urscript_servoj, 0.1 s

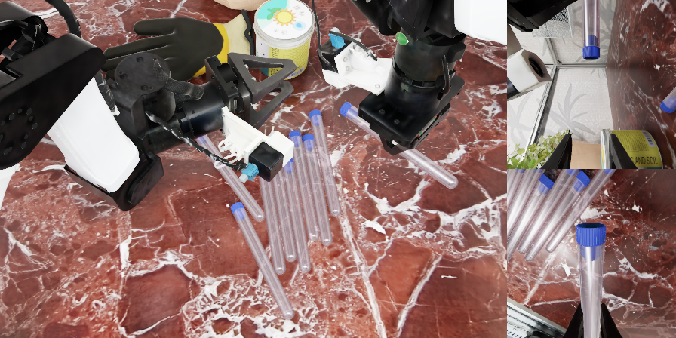R joints 30 99 75 -68 0 -18, 265 -157 114, -1 -2 -100, 73 -68 1, 14. L joints -33 125 43 82 30 91, 359 -29 111, 45 -89 -1, -1 1 -100, 36. Camera -121 11 708, 51 -1 -86, 0 -100 0
servoj([0.5269, 1.7200, 1.3168, -1.1889, 0.0076, -0.3094]) # right
rq_move(216) # right
servoj([-0.5692, 2.1867, 0.7452, 1.4230, 0.5294, 1.5812]) # left
rq_move(158) # left

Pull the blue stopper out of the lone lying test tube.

servoj([0.5209, 1.7029, 1.3239, -1.1988, -0.0029, -0.3249]) # right
rq_move(255) # right
servoj([-0.6284, 2.1835, 0.7769, 1.3889, 0.5243, 1.5798]) # left
rq_move(156) # left
